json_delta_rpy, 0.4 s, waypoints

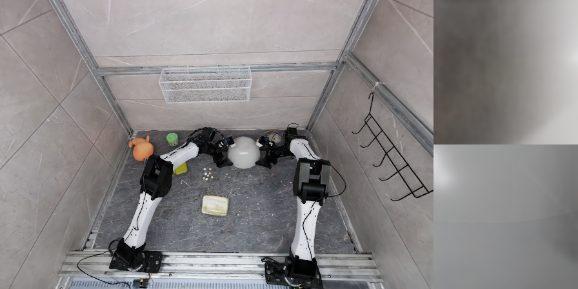R 502 -207 83, 19 77 -61, 97 -24 -1, 94. L 499 -45 69, 18 -73 -66, -96 -27 4, 94. Camera -99 -57 876, 64 8 -76, 8 -100 -4

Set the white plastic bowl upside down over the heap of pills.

{"right": {"position": {"x": -28.7, "y": 63.6, "z": 5.1}, "rotation": {"roll": 0.9, "pitch": 0.6, "yaw": 0.3}}, "left": {"position": {"x": -25.1, "y": 44.6, "z": 15.7}, "rotation": {"roll": -2.4, "pitch": -1.2, "yaw": -1.3}}}
